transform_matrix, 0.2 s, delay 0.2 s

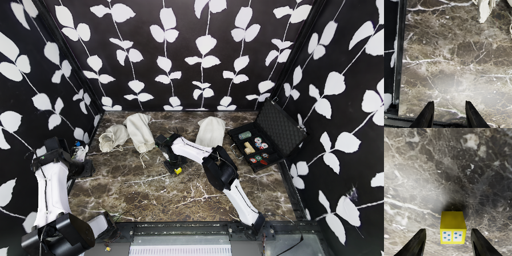R 287 30 35, -2 -2 -100, 62 -78 1, 55. L 212 407 173, 32 4 -95, 14 -99 0, 40. Camera -120 -39 877, 63 -1 -77, -1 -100 1
right matrix: 0.784 0.620 -0.016 0.287 0.620 -0.784 -0.021 0.030 -0.026 0.007 -1.000 0.035; gripper: 0.055
left matrix: 0.935 0.144 0.323 0.212 0.137 -0.990 0.044 0.407 0.326 0.003 -0.945 0.173; gripper: 0.040

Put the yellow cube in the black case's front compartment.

right matrix: 0.785 0.620 -0.016 0.289 0.619 -0.785 -0.021 0.027 -0.025 0.006 -1.000 0.030; gripper: 0.038
left matrix: 0.936 0.143 0.322 0.212 0.136 -0.990 0.043 0.406 0.325 0.003 -0.946 0.173; gripper: 0.041
